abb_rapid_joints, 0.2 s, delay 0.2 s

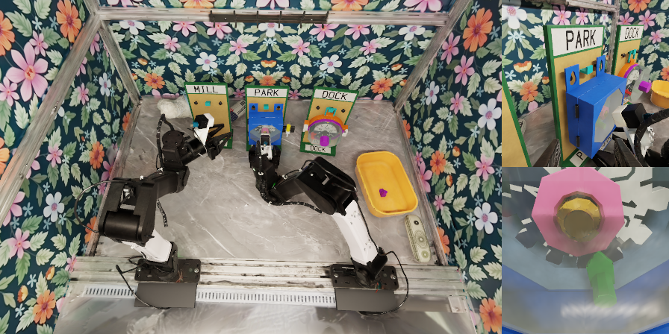R joints 48 133 66 52 47 11, 450 10 77, 98 0 -18, 0 -100 0, 66. L joints -8 88 36 53 44 -1, 390 139 237, 63 -77 -2, -77 -64 1, 41. Camera -187 37 990, 51 2 -86, 3 -100 0
T_ROB_R: MoveAbsJ [48.2,132.7,66.3,52.0,47.3,10.6], vmax, fine, tool0;
T_ROB_R: g_MoveTo 66.0;
T_ROB_L: MoveAbsJ [-7.7,88.4,36.0,52.8,43.5,-0.9], vmax, fine, tool0;
T_ROB_L: g_MoveTo 40.6;

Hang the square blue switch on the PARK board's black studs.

T_ROB_R: MoveAbsJ [47.2,133.5,68.1,51.1,46.3,10.1], vmax, fine, tool0;
T_ROB_R: g_MoveTo 25.2;
T_ROB_L: g_MoveTo 40.2;
